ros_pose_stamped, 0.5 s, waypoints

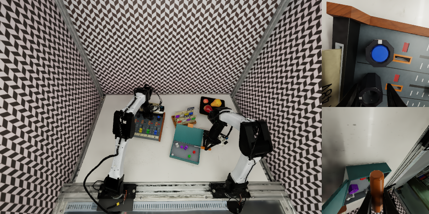R 216 -202 84, -46 36 -81, -89 -17 43, 15. L 460 139 62, -1 -22 -98, -100 1 1, 41. Camera -123 71 879, 64 0 -77, -1 -100 0
right_pose: {position: {x: 0.2159, y: -0.2016, z: 0.0837}, orientation: {x: 0.701, y: -0.643, z: -0.307, w: 0.022}}
right_gripper: {position: 0.0151}
left_pose: {position: {x: 0.4598, y: 0.1390, z: 0.0624}, orientation: {x: 0.699, y: -0.706, z: 0.075, w: 0.082}}
left_gripper: {position: 0.0413}

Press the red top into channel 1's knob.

right_pose: {position: {x: 0.2164, y: -0.2552, z: 0.1266}, orientation: {x: 0.907, y: -0.388, z: -0.073, w: -0.143}}
right_gripper: {position: 0.0000}
left_pose: {position: {x: 0.4154, y: 0.0922, z: 0.1274}, orientation: {x: 0.664, y: -0.740, z: 0.071, w: 0.080}}
left_gripper: {position: 0.0418}
